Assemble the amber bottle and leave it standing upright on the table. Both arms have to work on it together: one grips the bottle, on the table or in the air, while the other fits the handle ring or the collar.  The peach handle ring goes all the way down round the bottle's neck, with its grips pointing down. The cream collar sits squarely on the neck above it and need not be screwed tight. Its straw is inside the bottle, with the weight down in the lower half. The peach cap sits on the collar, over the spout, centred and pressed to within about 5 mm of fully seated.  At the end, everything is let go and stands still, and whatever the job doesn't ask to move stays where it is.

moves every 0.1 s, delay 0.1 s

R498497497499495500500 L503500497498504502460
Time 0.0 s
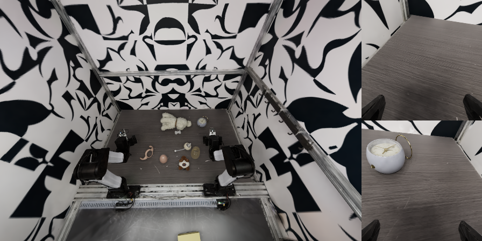C551 R563706381518546587598485487095 L391704378469540586594500534094

R496494493499490501500 L505500494496508505460
R494488488498483501500 L510500490493514509460
R491483484498478501500 L512499486490518512472
R487483482497473501500 L513501484488521514481
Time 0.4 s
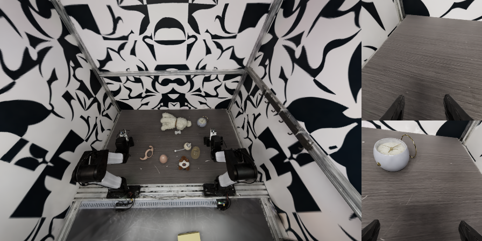C551 R563703379509546588599486497095 L393703376474541587597507525033

R482489479496470501500 L515504483486523514495
R480496477494468501500 L517509481485524515500
R478499475493466501500 L518511480484525515500
R476498474493466502500 L518511480484525515500
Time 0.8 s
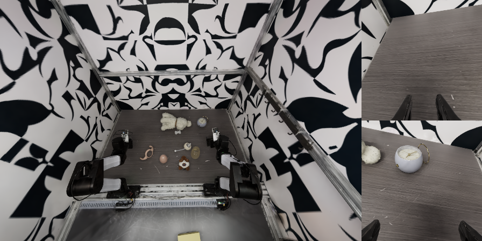C551 R562699372484550585596488525095 L397702372488549586597524500028

R474493474495465502500 L517510480484525515500
R473489474497465503500 L517507481484525515500
R474490472497465503500 L517503483485525514500
R475493470497466503500 L517500484486525514500
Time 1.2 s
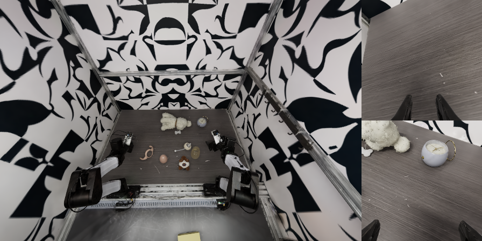C551 R558698367463553576587491549095 L401703367498559581591535477028

R475495468497466503500 L516501483487525514500
R475497467497466504500 L516502481486525514500
R476500466497466505500 L516502481486525514500
R476500465497467506500 L517500481486525514500
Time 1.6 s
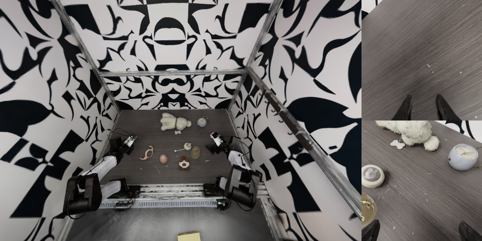C551 R554697360442555560569494572095 L404704362505569572578542454028

R477499464497467506500 L518499481487525514500
R477498463497468506500 L519499479487526513500
R478497463497468506500 L519499479487526513500
R479497462497469507500 L517499479486526513500
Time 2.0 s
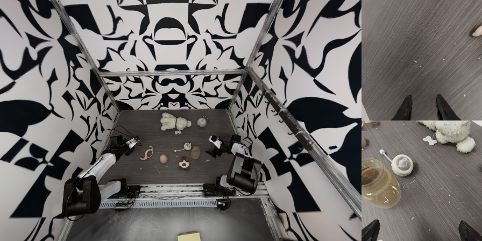C551 R550699352427557537544498590095 L408704358510578562559545433028

R480497462497470507500 L517499479486525513500
R483494470497479507500 L516500478486525514500
R487491478498487506500 L514502477485524515500
R492490485498493505500 L513503476485523515500
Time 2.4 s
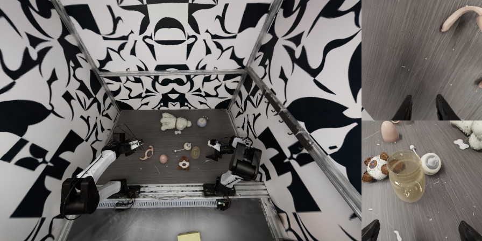C551 R547701345419555519523499597095 L413702353514586550534543416028

R494492490497496505500 L511502476485523515500
R495493492496498505500 L510502476485522515500
R495493493496499505500 L509501476485522516500
R495493494496500504500 L509501476485522516500
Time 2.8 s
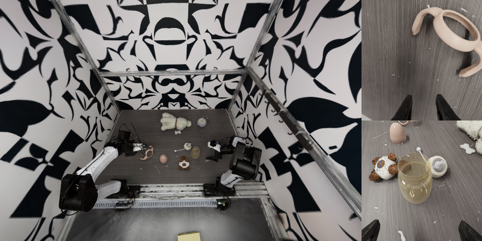C551 R546700344418554516519499598095 L418703349511593536508536407028

R496494496497501503500 L508500476485522516500
R497496498498501503500 L507500475485522516500
R498497500 L506500475484522516500
R499498500 L502500480488515512500
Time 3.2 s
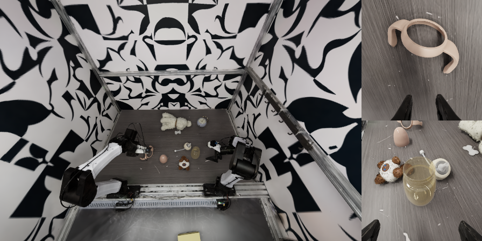C551 R545699343416553515519502598095 L422702344504597524482524405028

L501499481488514511500
L501498482489513511500
L503498482489514510500
L501498485491510508500
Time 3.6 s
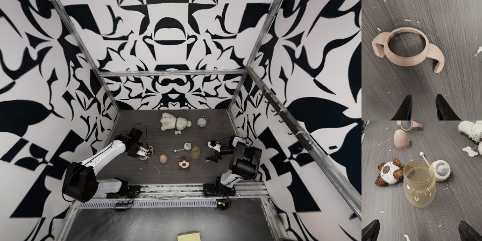C551 R545698343416552515519502598095 L424702342498599517467515407028

L499498484492509508500
L499498485491509508500
L501498485491511509500
L501498485490511509500
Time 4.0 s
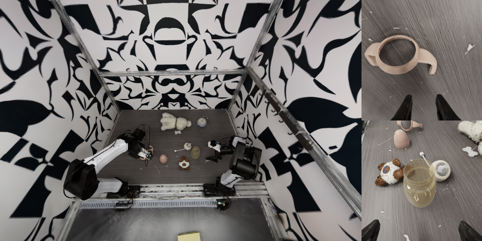C551 R545698343416552515519502598095 L425702340493599512458509410028

L500497486492508507500
L497497488493505505500
L495497489495502504500
L496497490495502503500
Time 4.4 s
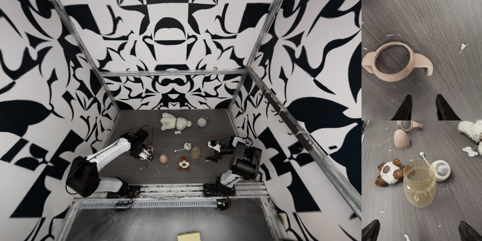C551 R545698343416552515519502598095 L426702338490599510452504412028

L496497491495501503500
L497497491495501503500
L497498493496501502500
L498500494497501502500
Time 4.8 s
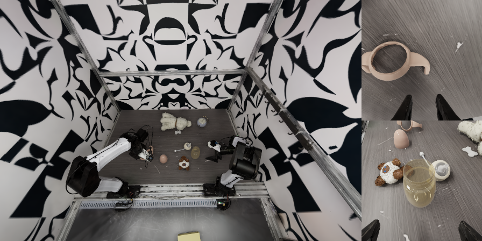C551 R545698343416552515519502598095 L426702337489599508452501413028

L498500496
L499500498
hold
hold
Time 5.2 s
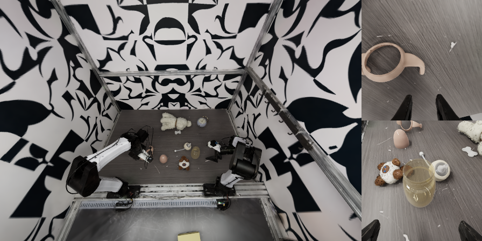C551 R545698343416552516519502598095 L425702336487599506451499413028

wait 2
R497502500500500502500 L500502502500500499500
R493504500500500504500 L500504502500500498500
R489507501501500507500 L499507503500500496500
R485509502501500509500 L499510503499501494500
R483510504501500511500 L498519502499500495500
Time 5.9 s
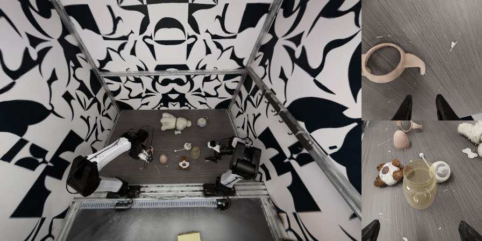C551 R542700342414548516519501598095 L425702337489599506450500413028

R483511505501500512500 L498526500498500496500
R485509506502501511500 L499531499498500497500
R486508506502501511500 L500530502500500497500
R486506506502501510500 L500529503501499496500
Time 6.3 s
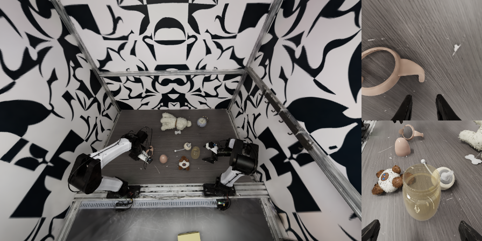C551 R538703343410539517519502598095 L424710336489599504449498414028

R486507506502501510500 L500529504501499496500
R487507505501501510500 L500529504501499496500
R488506505501501509500 L500529504501499497500
R490505505501501508500 L501521502501499497500
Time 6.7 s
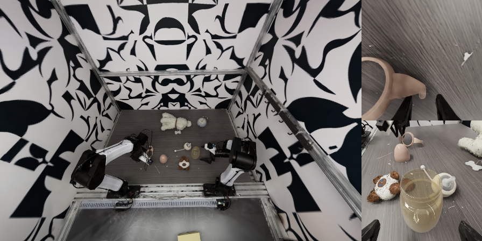C551 R535705344407533517519502598095 L423717337490599503449498414028

R490504504501500508500 L501512502502499497500
R491505504501500507500 L501506501502499497500
R491505503500500507500 L500505499501499497500
R491505502500500507500 L499504498
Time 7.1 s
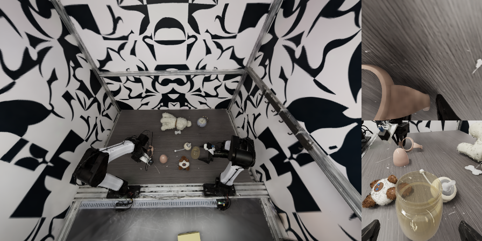C551 R532706345406528518519501598095 L424719338490599505449499414028

R491504502500501507500 L499504497
R491504502500501507500 L500503497
R492504502500500506500 L501501499
R494502504500500505500
